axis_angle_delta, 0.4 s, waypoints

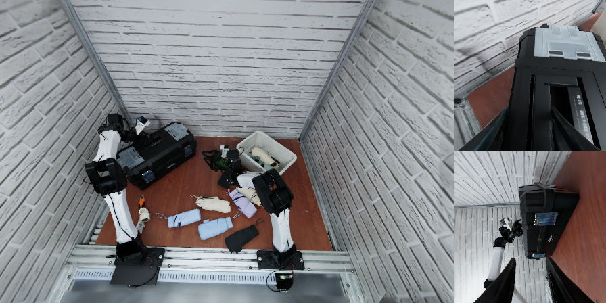R 446 55 170, 50 86 -11, -7 -9 -99, 46. L 561 383 175, 56 -50 -67, -65 -76 2, 58. Camera -120 -50 915, 63 -1 -78, 2 -100 3

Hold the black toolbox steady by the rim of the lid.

right position: 0.0 0.0 0.1; rotation: 0.51 -0.86 0.00 0.1; gripper: 4.6
left position: -0.5 -1.2 -0.5; rotation: -0.15 0.21 0.97 10.0; gripper: 5.1
